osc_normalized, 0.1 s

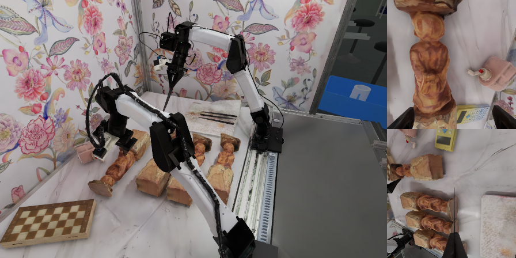R 422 -248 234, 15 47 -87, -8 -87 -49, 2. L 512 98 125, 35 2 -93, 93 7 36, 95. Camera 11 595 675, 28 -75 -59, -94 -34 -1

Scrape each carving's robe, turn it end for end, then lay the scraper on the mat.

[0.000, 0.000, 0.000, 0.000, 0.000, 0.000, 1.00, 0.005, 0.004, 0.006, 0.002, -0.006, 0.005, -1.00]
